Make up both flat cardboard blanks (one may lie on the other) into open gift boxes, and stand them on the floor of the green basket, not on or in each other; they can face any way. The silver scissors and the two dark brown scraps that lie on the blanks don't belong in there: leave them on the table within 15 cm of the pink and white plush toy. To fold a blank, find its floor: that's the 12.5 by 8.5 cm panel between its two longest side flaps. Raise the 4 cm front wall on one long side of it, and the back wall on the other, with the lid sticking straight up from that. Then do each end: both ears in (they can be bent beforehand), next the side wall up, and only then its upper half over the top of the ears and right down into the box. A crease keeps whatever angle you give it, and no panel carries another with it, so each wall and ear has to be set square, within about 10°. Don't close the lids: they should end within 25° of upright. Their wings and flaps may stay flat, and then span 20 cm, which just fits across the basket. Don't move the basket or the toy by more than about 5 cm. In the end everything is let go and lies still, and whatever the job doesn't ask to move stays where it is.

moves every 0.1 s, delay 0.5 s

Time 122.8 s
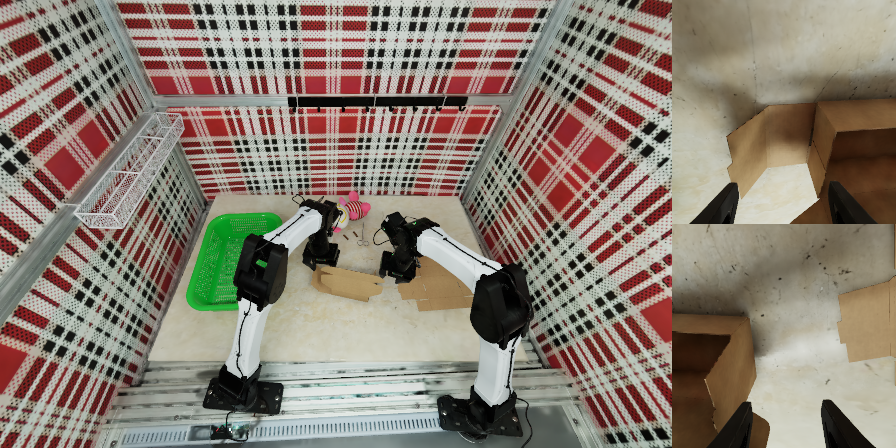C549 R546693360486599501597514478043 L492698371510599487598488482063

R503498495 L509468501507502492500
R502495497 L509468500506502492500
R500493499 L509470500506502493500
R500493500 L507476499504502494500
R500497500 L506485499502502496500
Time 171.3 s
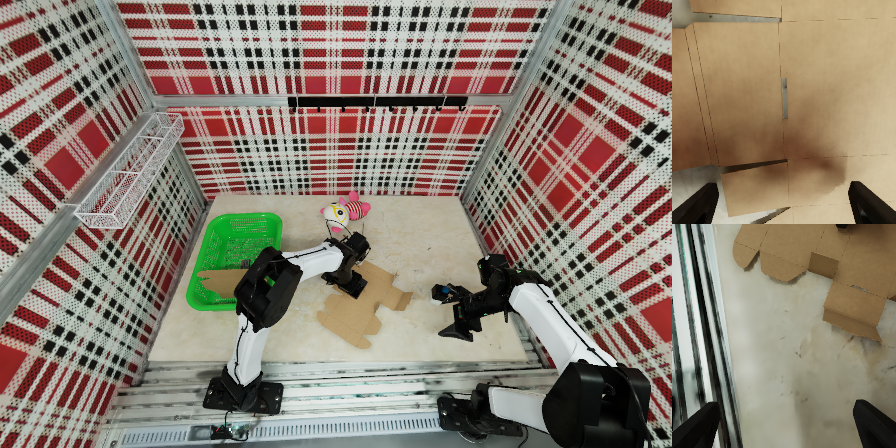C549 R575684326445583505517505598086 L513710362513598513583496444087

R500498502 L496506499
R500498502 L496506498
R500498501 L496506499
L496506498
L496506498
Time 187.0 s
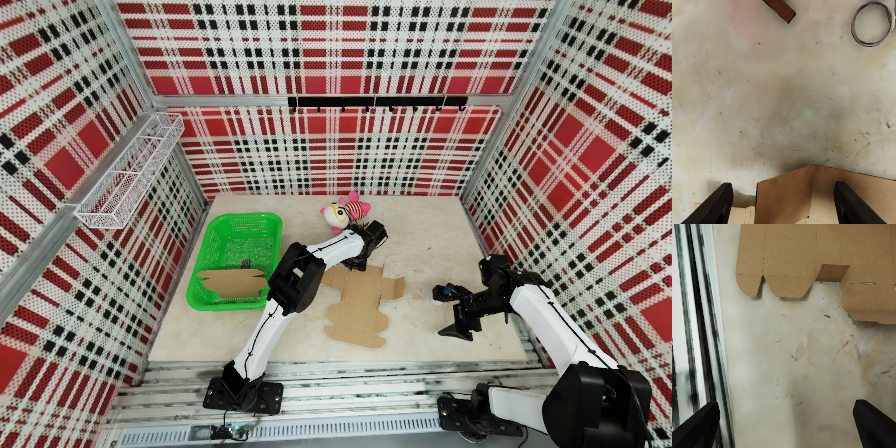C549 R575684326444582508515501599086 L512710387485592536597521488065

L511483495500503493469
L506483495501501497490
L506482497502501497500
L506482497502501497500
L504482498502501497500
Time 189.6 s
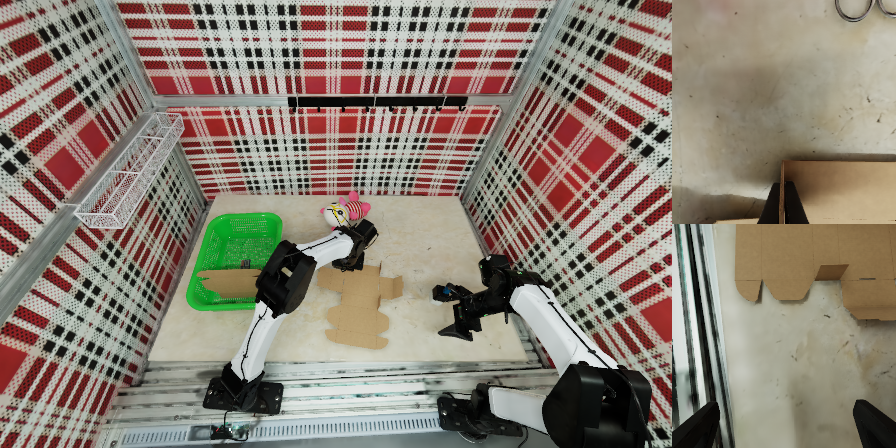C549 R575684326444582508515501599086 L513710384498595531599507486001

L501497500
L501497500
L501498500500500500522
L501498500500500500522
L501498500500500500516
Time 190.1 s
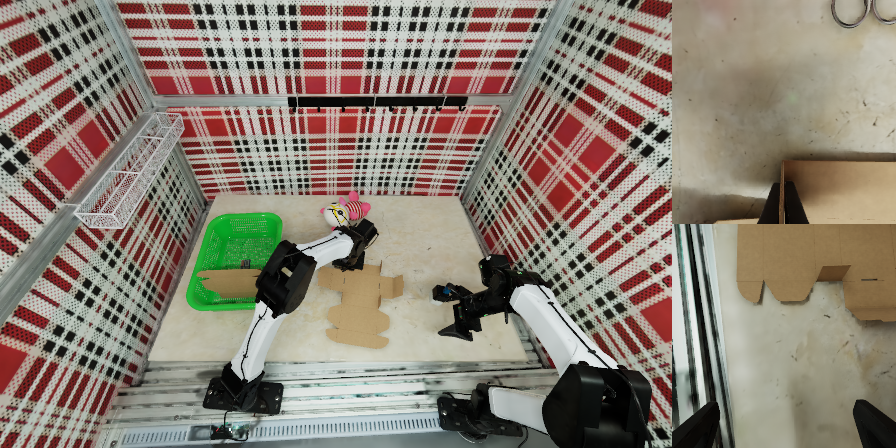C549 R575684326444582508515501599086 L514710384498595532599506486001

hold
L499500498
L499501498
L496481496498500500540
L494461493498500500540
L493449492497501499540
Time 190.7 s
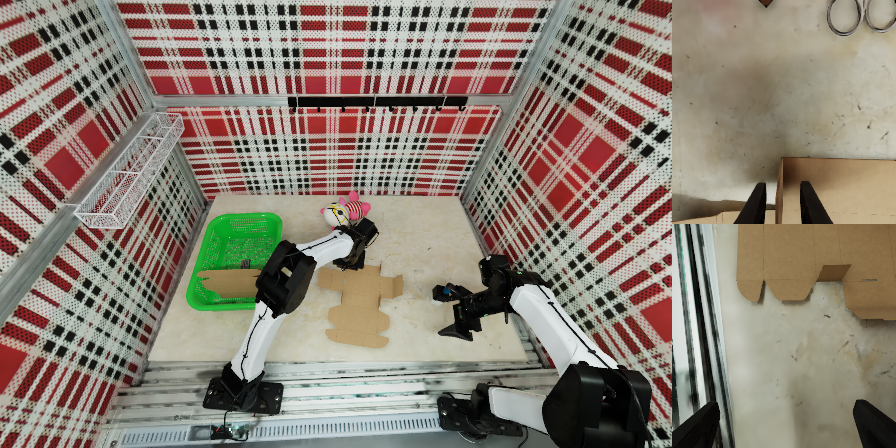C549 R575684326444582508515501599086 L514709385499594533599506486022

L492444491496502498526
L485460485493503496517
L477481480489503496505
L467502474486504496500
L464515472485505496500
L468530475488505497500
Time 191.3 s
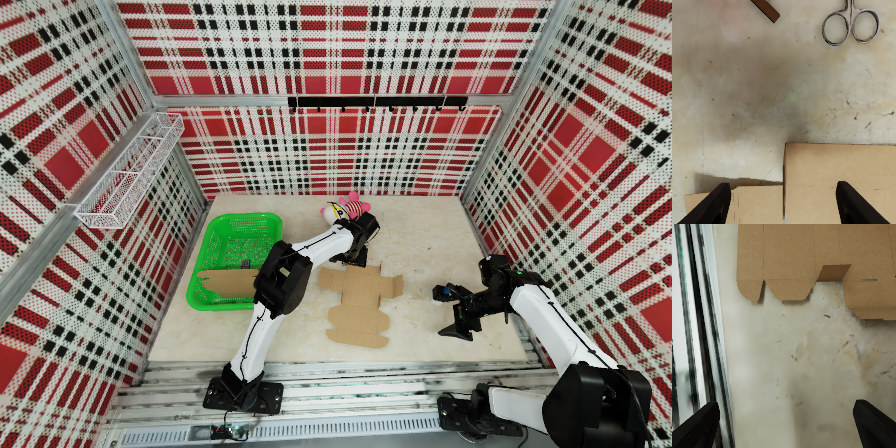C549 R575684326444582508515501599086 L514700385499595532599506487076

L476537482493503497500
L489541490497503497500
L498541496500503497500
L503533501500503497500
L503529502498503498500
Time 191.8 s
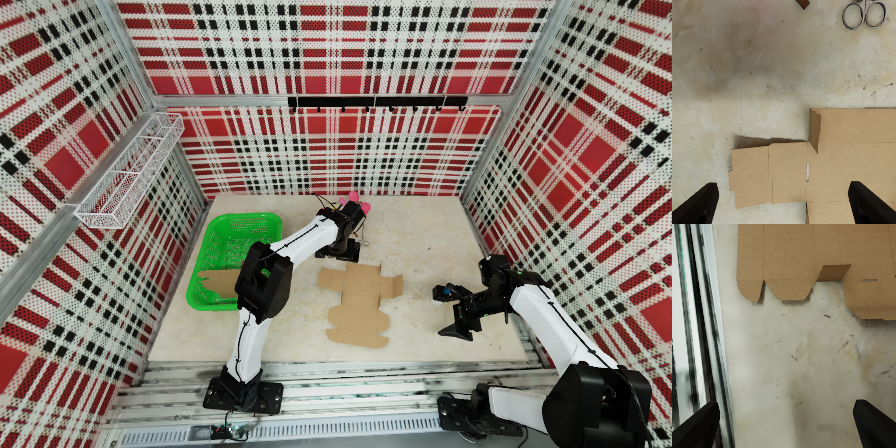C549 R575684326444582508515501599086 L504693379504597523599499487086

L502528499497503500500
L498533495495502502500
L497529493494502502500
L496524492495502502500
L497520493495502501500
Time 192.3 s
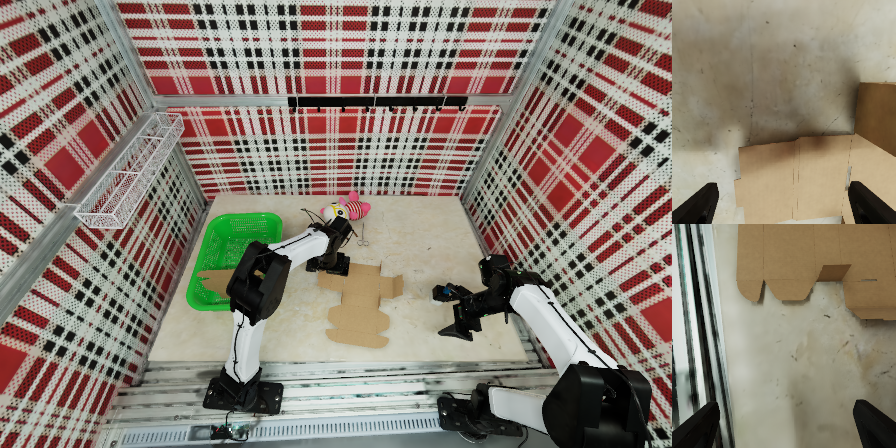C549 R575683326444582508515501599086 L498705375504598519599498487086

L497518493496502501500
L497518492495502501500
L496518492495502501500
L497516493495502501500
L498511495497501501500
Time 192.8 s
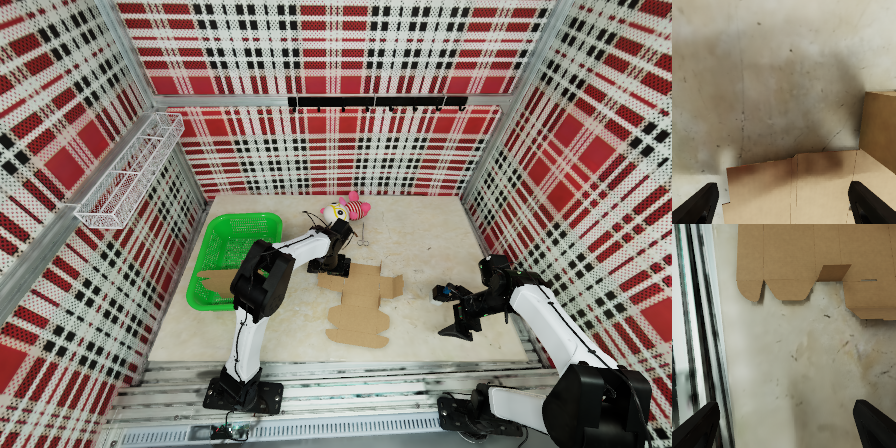C549 R575683326444582508515501599086 L499709375504598518599498487086

L498506497
L498505497
L498505497
L498505497
L498505497
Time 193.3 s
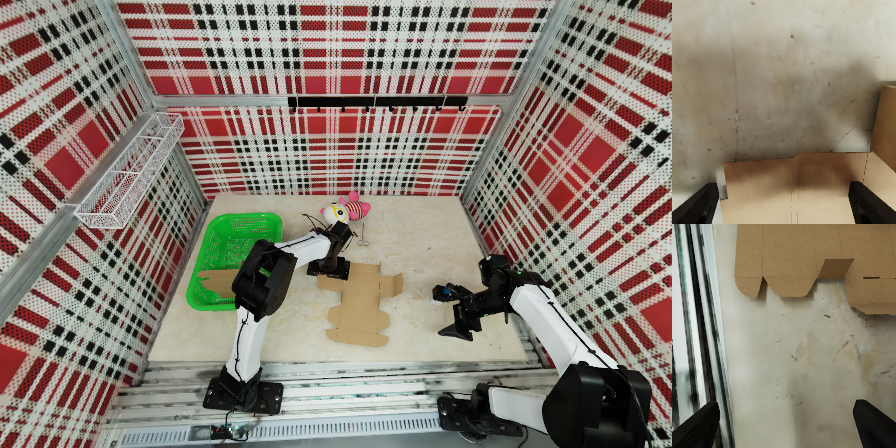C549 R575683326444582508515501599086 L499712374504599516599498485086

L498505497
L498505497
L498505497
L498505497
L498505497
L501503498499500501493
L504502500499500501493
L504502500499500501491
L503502500499500501495
L502502500499499502493
L503502499499499502495
L501501499500499506493
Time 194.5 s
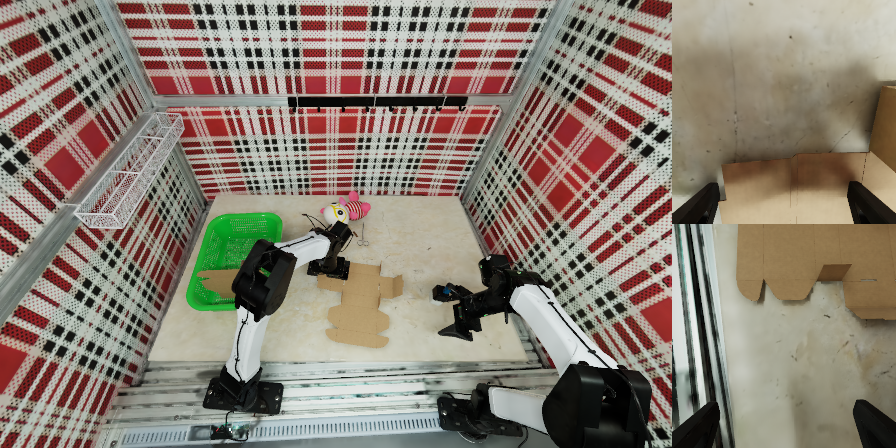C549 R575683326444582508515501599086 L499712374505599516599498485083

L498501499500499510494
L495499498501499518492
L492498497502498524495
L490495496504498534492
L488492494505498540494
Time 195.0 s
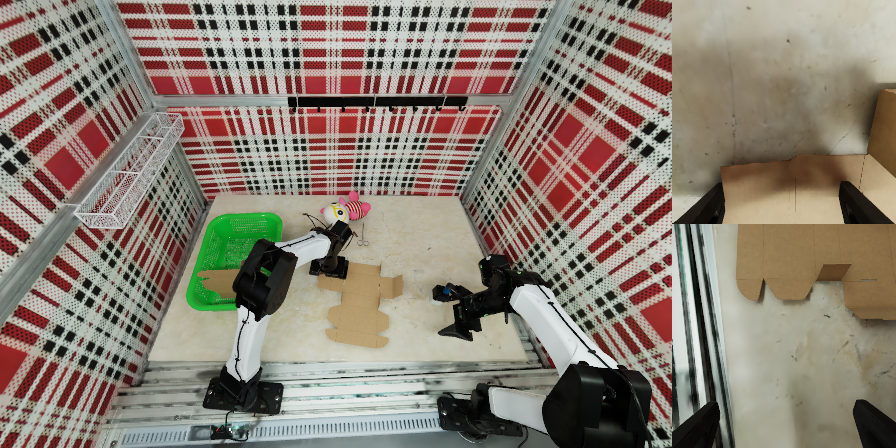C549 R575683326444582508515501599086 L499712375505599516599498485072

L490489496507498543492
L492486497508498543495
L495489499507498529495
L498492501505498515500
L497489501502498495515
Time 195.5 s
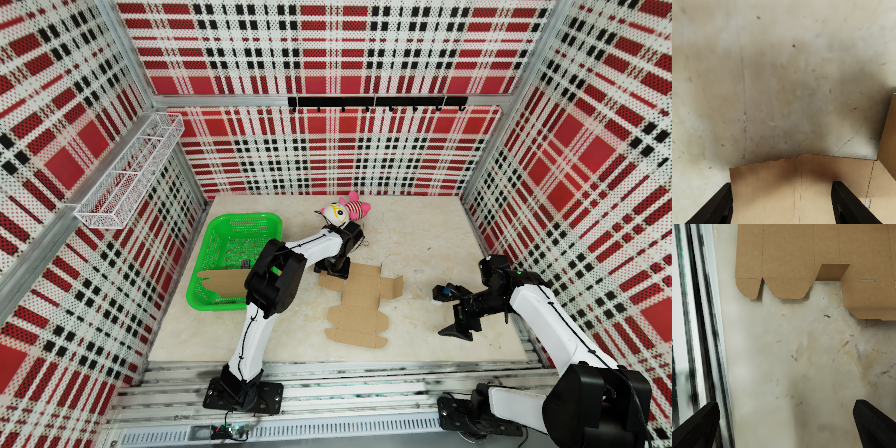C549 R575683326444582508515501599086 L499710375482597518597520485062

L498484501499499481516
L494479499496500473527
L494475497493501468519
L495462496494502477510
L499450498498503486500
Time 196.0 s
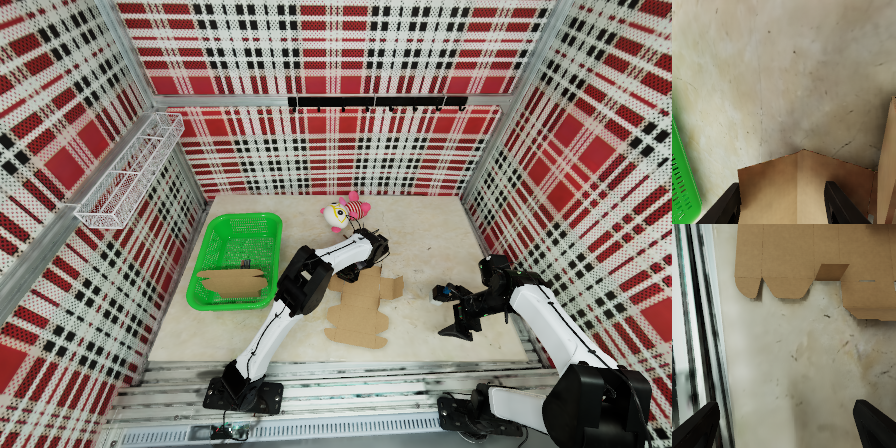C549 R575683326444582508515501599086 L500708376449582525582556484057

L510450499496515490500
L517455498491526491500
L526463498488537489500
L535470499486545488500
L542478502488550486500
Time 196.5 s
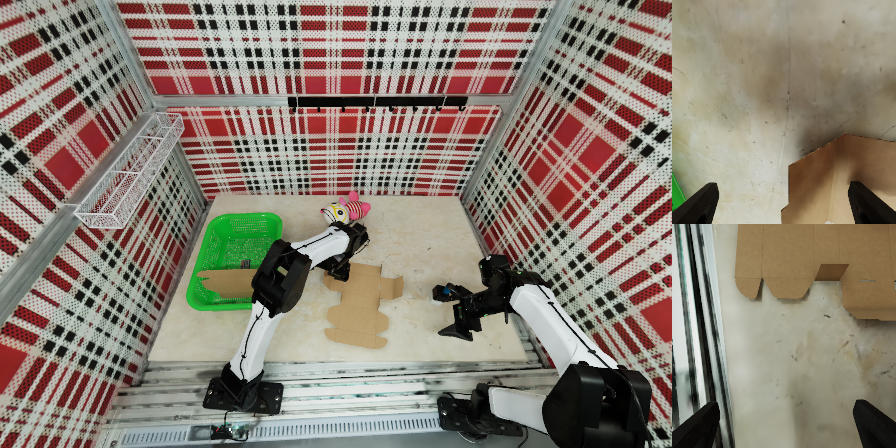C549 R575683326444582508515501599086 L493705374468593515592535484086

L547485504489554485500
L550490504493556483500
L552489505497557481500
L553487503501557479500
L554484505505557477500
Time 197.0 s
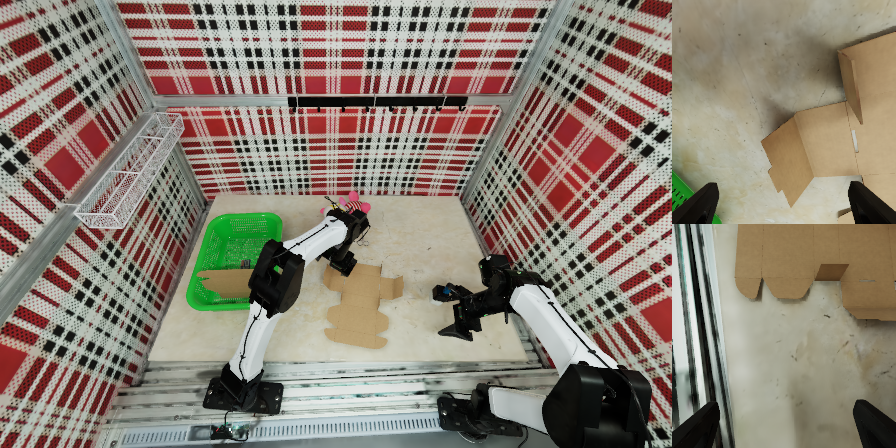C549 R575683326444582508515501599086 L501697375484598511583519448086

L553484506507553477500
L551483506509550478500
L543488505507538482500
L535493502505527486500
L527499502502515491500
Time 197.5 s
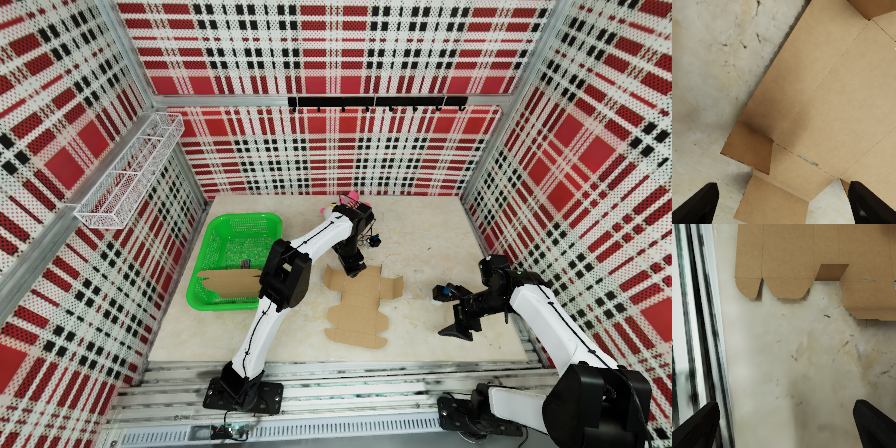C549 R575683326444582508515501599086 L515699377507600503537500407086

L521504502501507495500
L518506503500503497500
L515507501499502497500
L514505501499501497500
L513503500499501497500
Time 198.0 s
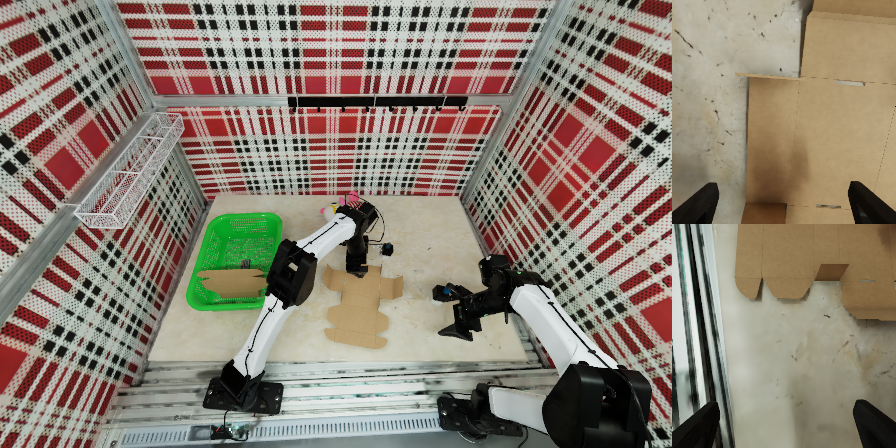C549 R575683326444582508515501599086 L526703379524597497490500400086

L513502499500501496500
L512506496499501497500
L509507496499501498500
L507509497
L506509496
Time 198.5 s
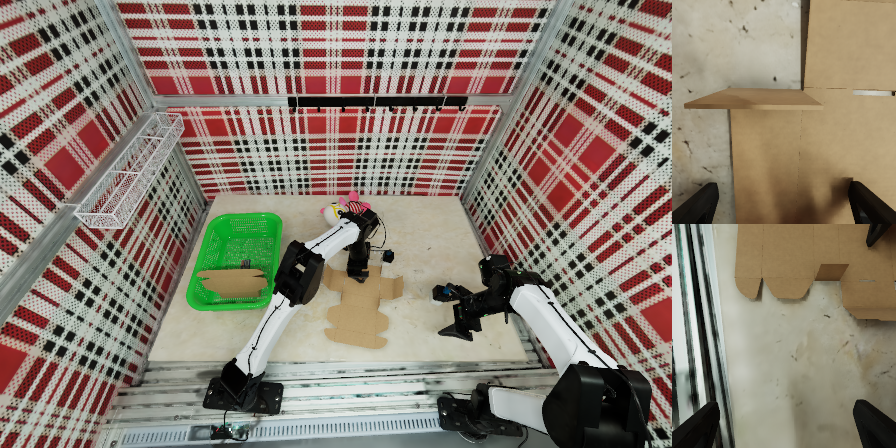C549 R575683326444582508515501599086 L528712379522597493487496401086

L507509496
L506508496
L506508496
L506508496
L506508496
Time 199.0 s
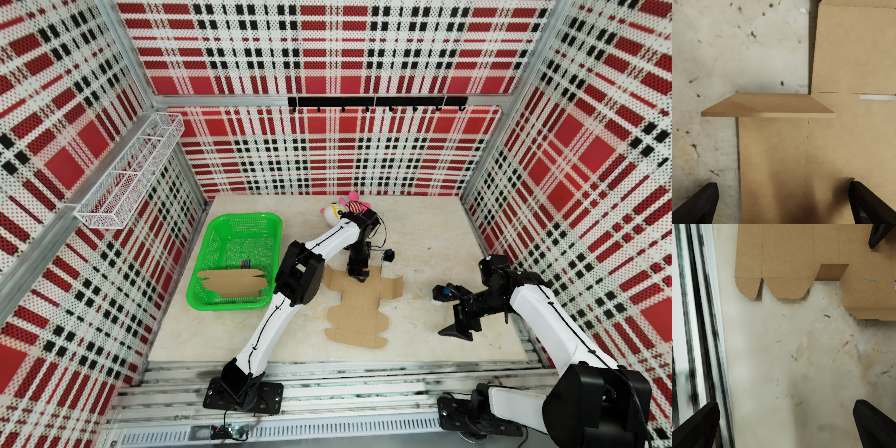C549 R575683326444582508515501599086 L529712380523597494487497401086

L506508496
L506508496
L506508496
L506508496
L506508496
L506508496
L506508496
L503488498
L500467500
L500468500
L502470498
L501478495
L501482495
L503482498
L504482500501500496500
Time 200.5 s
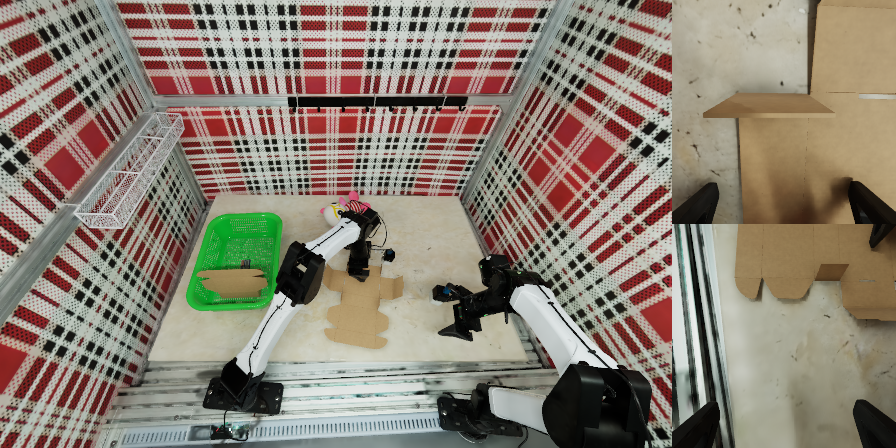C549 R575683326444582508515501599086 L529711381522597494486497401086

L505483501501500496500
L504486501501500497500
L504487501
L502492501
L500496499
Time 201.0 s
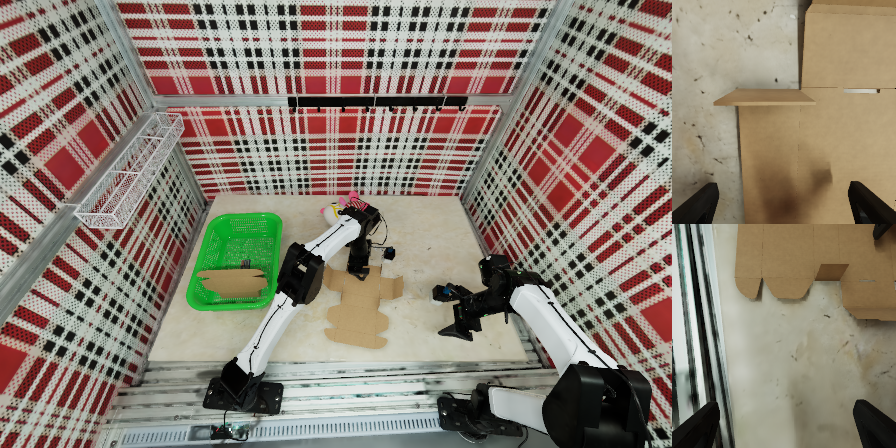C549 R575683326444582508515501599086 L528708380521597492485495401086

L500496500
L500497500
L500497501
L500497500
L500497500
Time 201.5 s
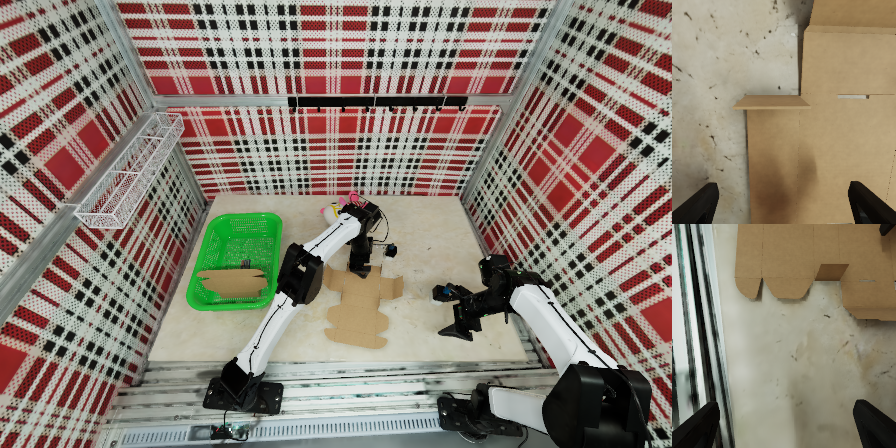C549 R575683326444582508515501599086 L529705380523597492485495401086

L500497500
L500497500
hold
hold
hold
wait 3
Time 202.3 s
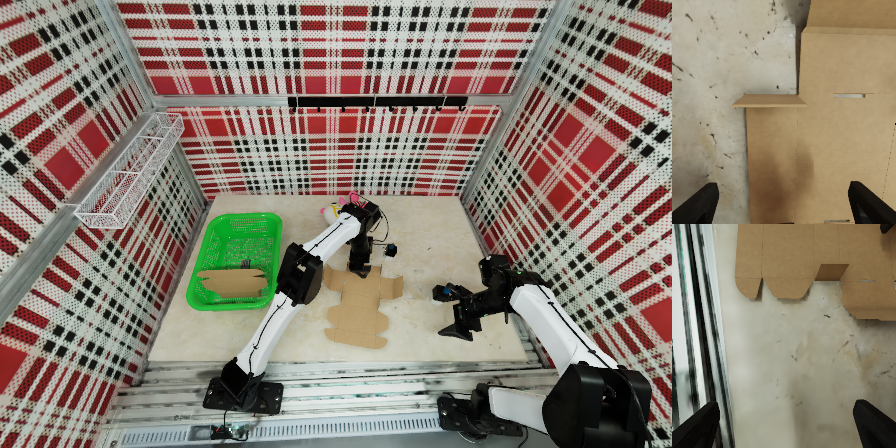C549 R575683326444582508515501599086 L529704380524597492485496401086

L506505502502501498500
L512509503505503496500
L512515502503503497500
L510516503502503499500
L509514503
L507517500499502501500
L506517498
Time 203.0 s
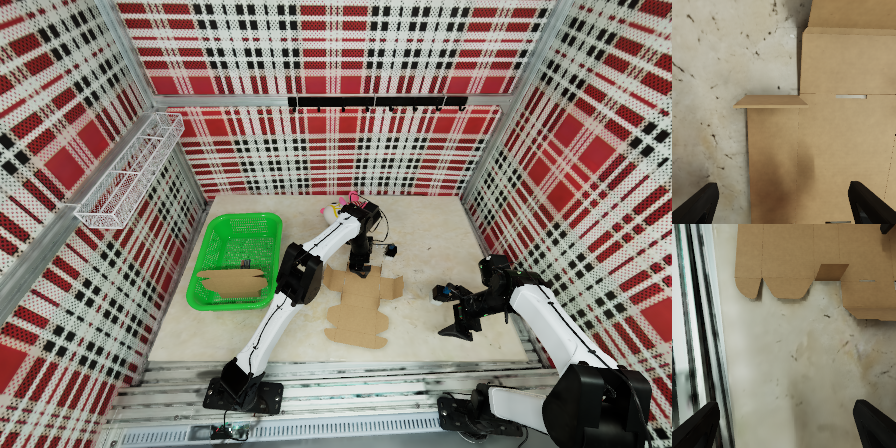C549 R575683326444582508515501599086 L529705380524597493485496401086

L505517496499503501500
L502524496497502502500
L500529495496501503500
L500525496496501503500
L500525496496501503500
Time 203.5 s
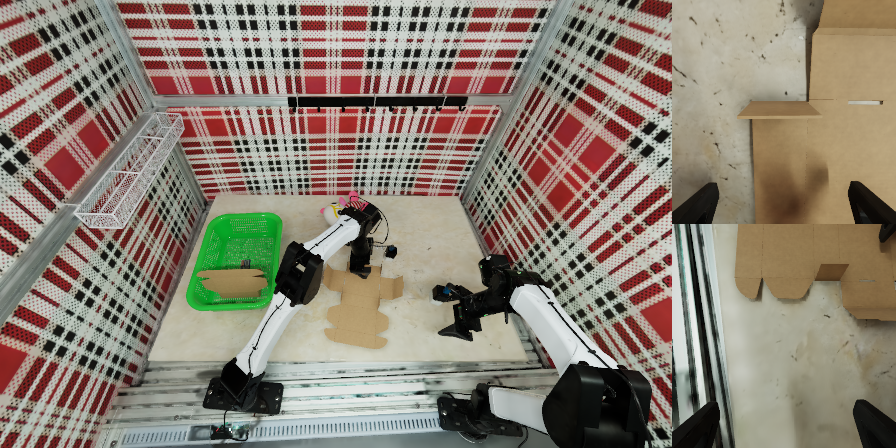C549 R575683326444582508515501599086 L531707381526596495485499401086

L500524496496501503500
L500524496496501503500
L500524496496501503500
L500524496496501503500
L500520496497501502500
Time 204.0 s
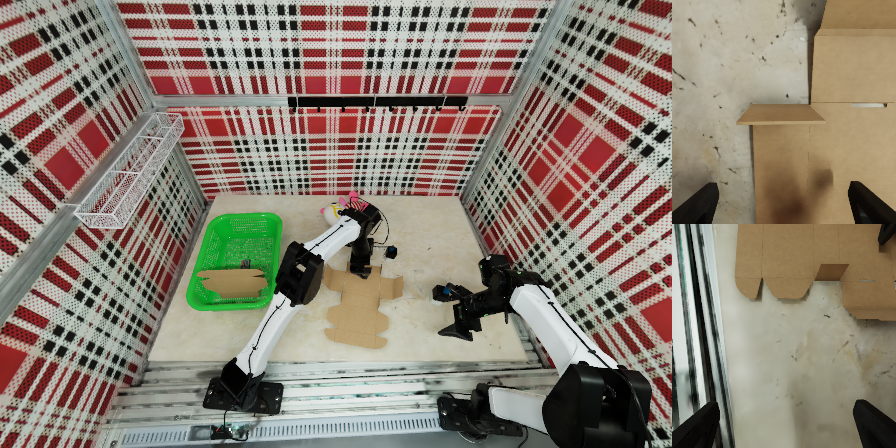C549 R575683326444582508515501599086 L531708381526596495484499401086

L501511497
L501507498
L501507498
L501507498
L501507498
L501507498
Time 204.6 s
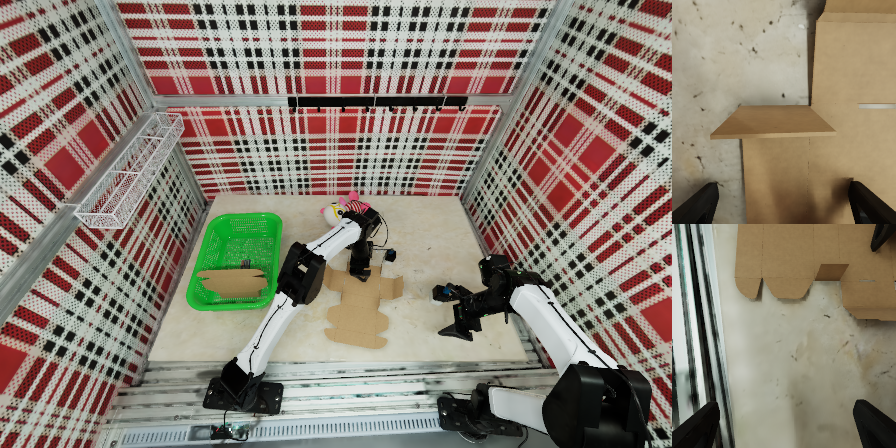C549 R575683326444582508515501599086 L530712380524597493484497401086

L501507498
L501507498
L500507497
L500507497
L499507497
L499507497
L498504493499500501485
L497502488499500501485
L496502490499500502487
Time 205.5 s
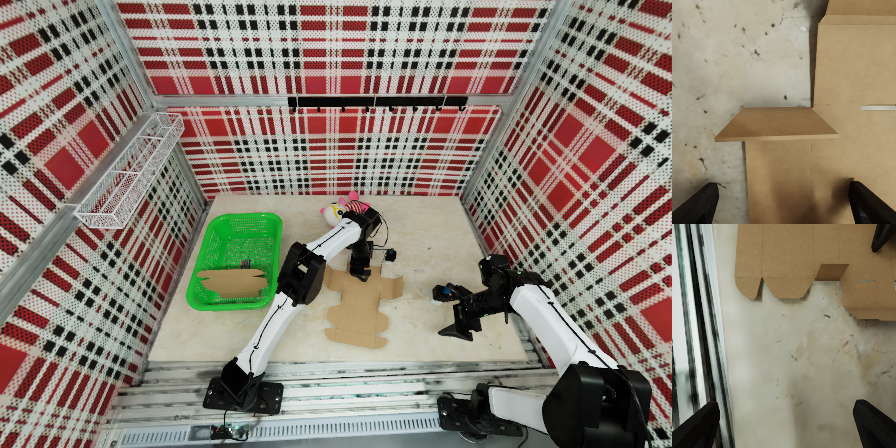C549 R575683326444582508515501599086 L531712381525597493484497401086

L495502493500500503495
L494502493499500504494
L493502494499500503500
L491502493500500503493
L488502492501500503495
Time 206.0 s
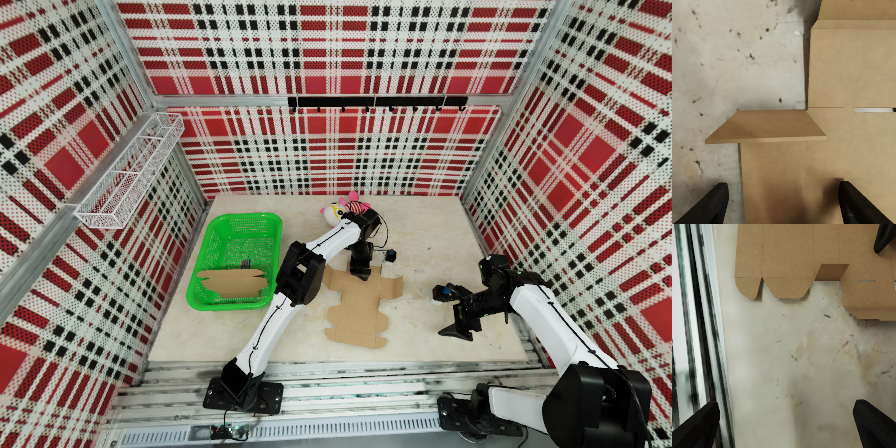C549 R575683326444582508515501599086 L531712380527596493483498401071

L490499496506500503493
L493496501511499502494
L496492505519499501493
L499487509526498499500
L501483511535497497495
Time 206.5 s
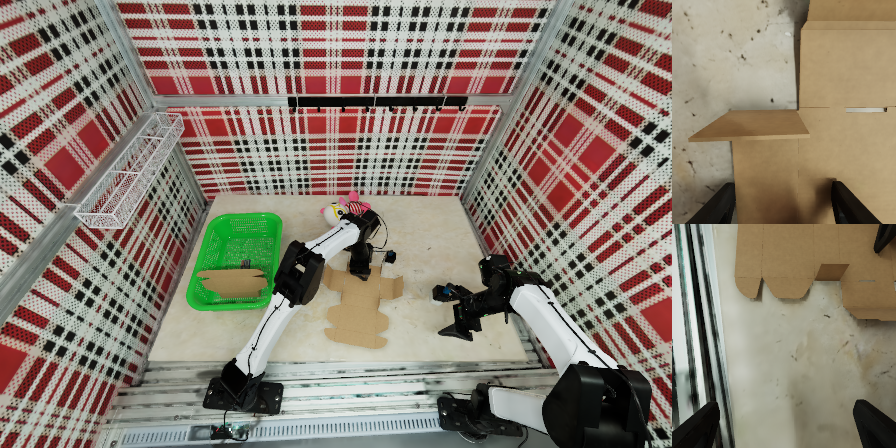C549 R575683326444582508515501599086 L531712379528596493483498401062

L501480513542496496500
L499482510542495496500
L498485507539495496500
L494497502522496500500
L490508497506498504500
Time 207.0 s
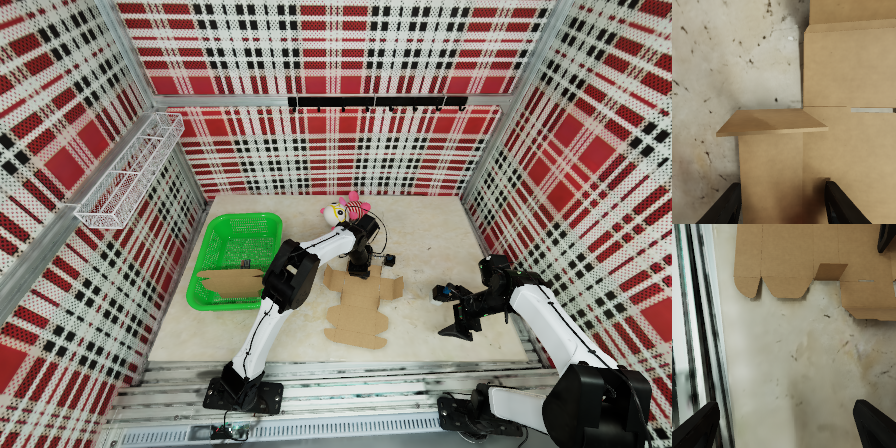C549 R575683326444582508515501599086 L531710379532594511482518403053

L487513488480498510521
L483516478461498515521
L486511475449498515507
L485507468444498514500
L483504473452497511489
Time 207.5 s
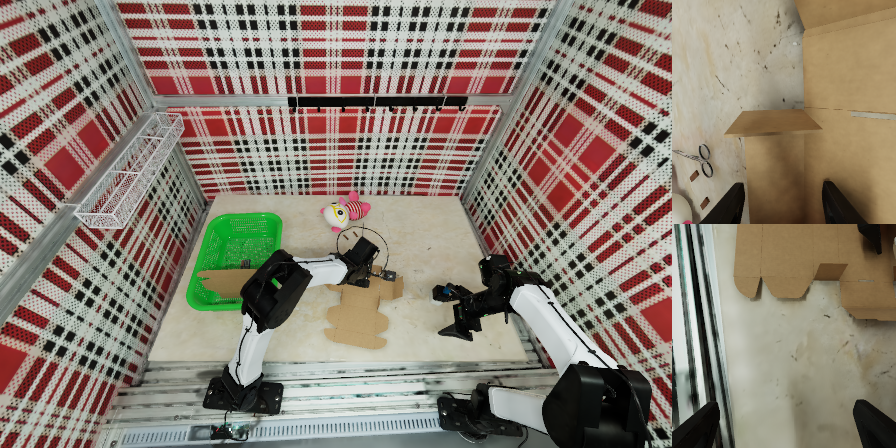C549 R575683326444582508515501599086 L531708377536580548484556418051

L483501479463497509491
L485497485474497506483
L489495493483497504487
L489493495489497503460
L489491498494497502460
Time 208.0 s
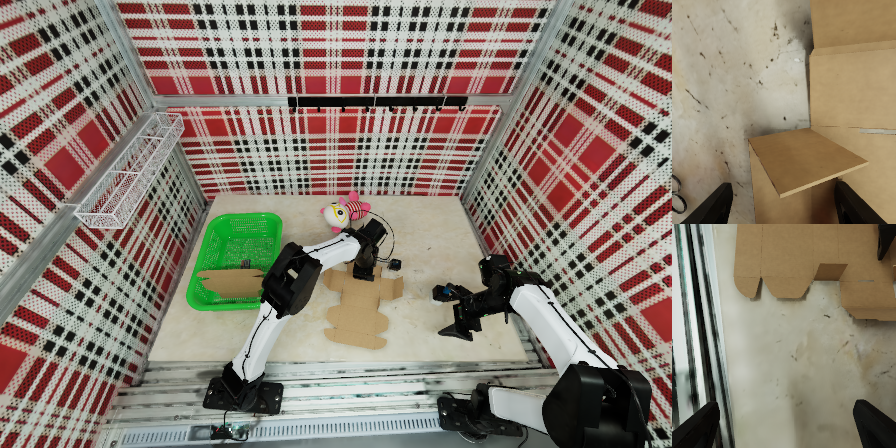C549 R575683326444582508515501599086 L535710379529594516480523405065

L489492497496498502469
L491493499498498502490
L492491501
L492491501
L492492501
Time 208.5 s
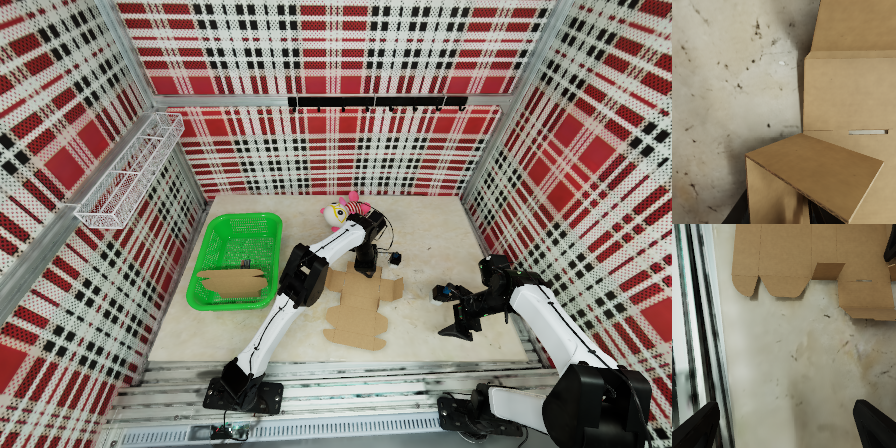C549 R575683326444582508515501599086 L535711377526596492480497402021

L493490500507498500500
L495488499515498499500
L496488500515499500500
L502488507513499499500
L508488513511499498500
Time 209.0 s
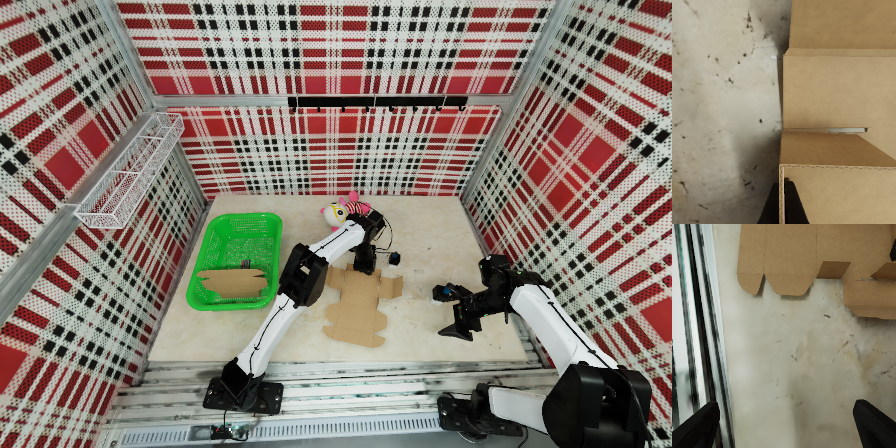C549 R575683326444582508515501599086 L534712377525596490481494402001

L509489511509499498500
L508489509508499498500
L508489508508499498500
L507489507507499498500
L505490505505499498500
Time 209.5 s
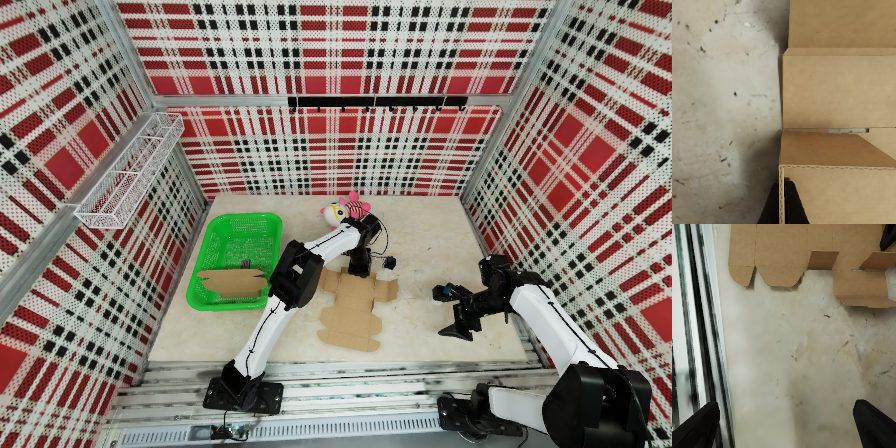C549 R575683326444582508515501599086 L529711374524597494482498402001

L503490504503499498500
L502491502
L500494500
L500497499
L499499498
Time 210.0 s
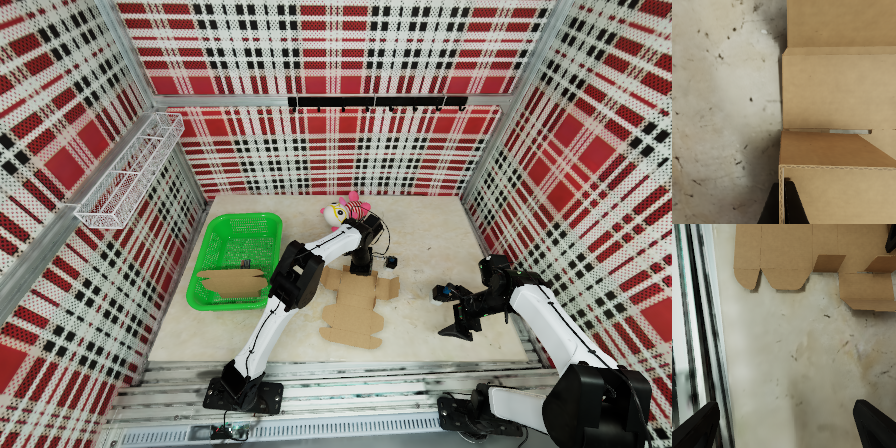C549 R575683326444582508515501599086 L530711376524597500482504402001

L499500498
L499500498
L499500498
L499500498
L500500498
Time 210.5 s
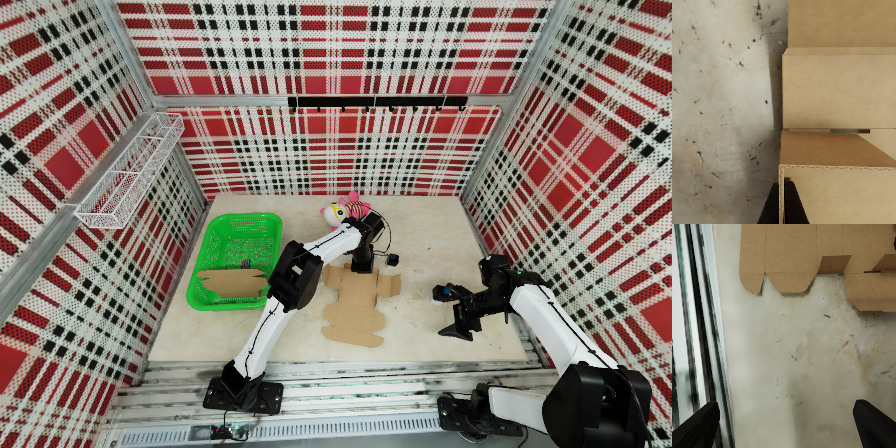C549 R575683326444582508515501599086 L531709377525597503483507402001

L499500498
hold
hold
hold
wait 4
L500500500500501500522
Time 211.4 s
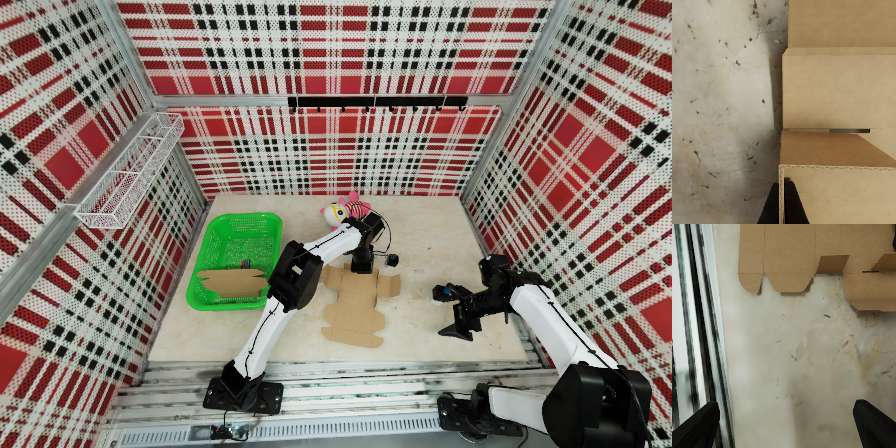C549 R575683326444582508515501599086 L531709377525597502483506402001

L500500500500501500522
L500500500500501500515
hold
hold
hold
L499482498499500500500
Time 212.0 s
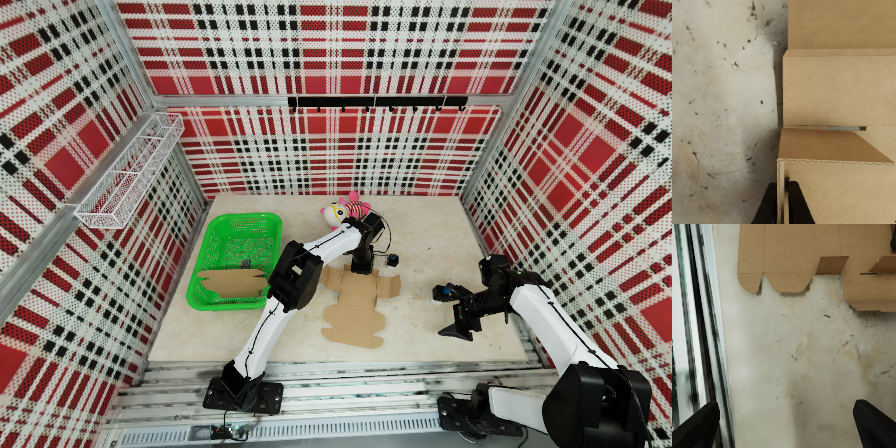C549 R575683326444582508515501599086 L531709376525597502483506402014

L497464495498499500500
L498460496496494500500
L498463497494489499500
L495475493486474499500
L491485488478460500500
R488502506502504498500 L486490486472447501500
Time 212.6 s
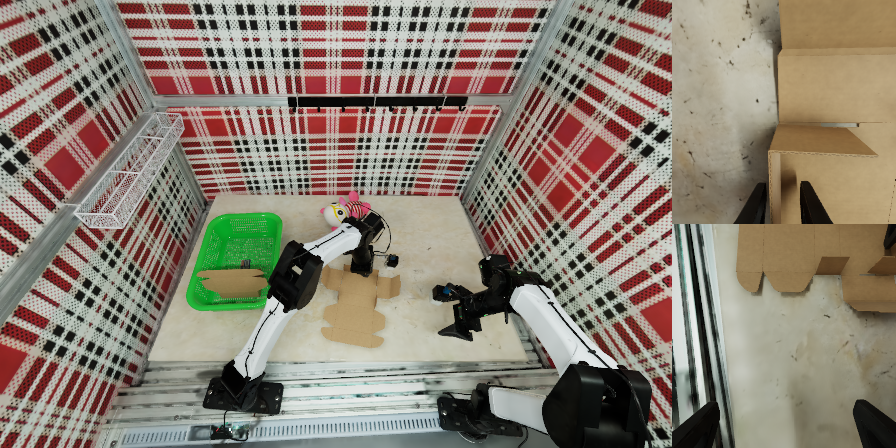C549 R575683326444582508515501599086 L531708375524597500483504402022

R476505513504508496500 L484491487469439502500
R450513514504510496500 L483494488467436504479
R432519514503512497500 L483495488467435505479
R420524513502512497500 L484500487467436508492
R416525515502513498500 L484506486466438510500
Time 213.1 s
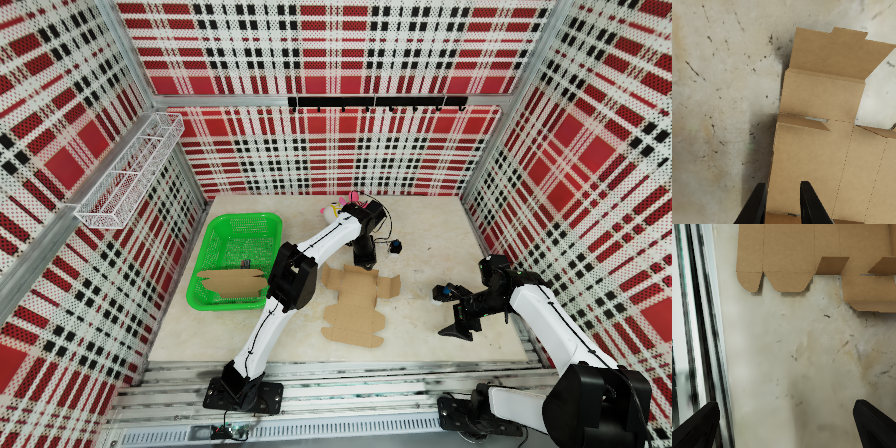C549 R575684326444582508516501599086 L531695374527596496505494400022

R417525516503513498500 L487511490470446510500
R419524515504512499500 L490514494475454509500
R432519514507508503500 L495517501485469505500
R442512514510505507500 L499521506493480501500
R460513515510504508500 L500531506498490501500
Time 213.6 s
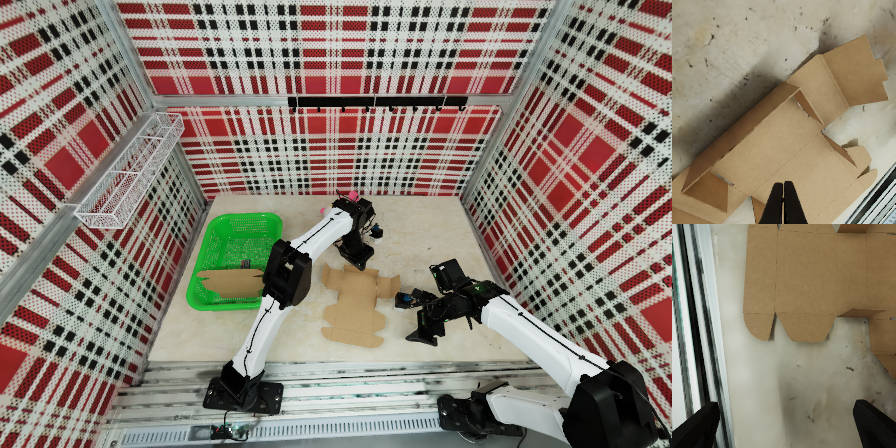C549 R550690324449586506513501599086 L525693369531593482569465437000

R473519514509503507500 L499539506501495501500
R485524511505503503500 L499537506501497501500
R493526507501502500500 L498535505500497502500
R496520505500501499500 L499526506500497502500
R498517502 L497524503499498503500
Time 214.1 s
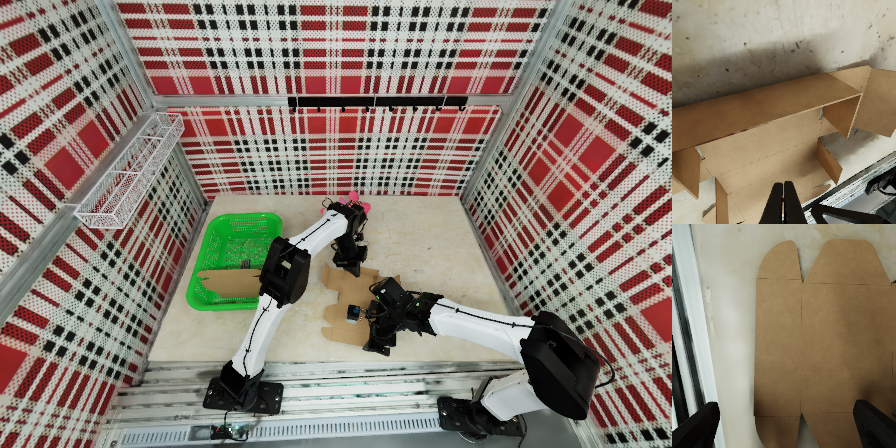C549 R525703322453588507515501599086 L522699367533590473590461481000

R498510502 L495522501498498504500
R499509501 L494521500497498504500
R500508500 L495520500497498504500
R501508499 L495519500497498504500
R501508499 L495519500497498504500
